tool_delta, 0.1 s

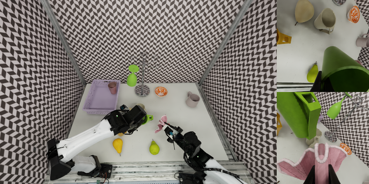R 173 692 305, -55 22 81, 65 -50 58, 18. L 6 658 311, 30 83 47, 74 -51 43, 5. Camera 879, 1 77 63, 100 -1 0

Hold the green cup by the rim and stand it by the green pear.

R491521476535500488482 L478469512510483541495
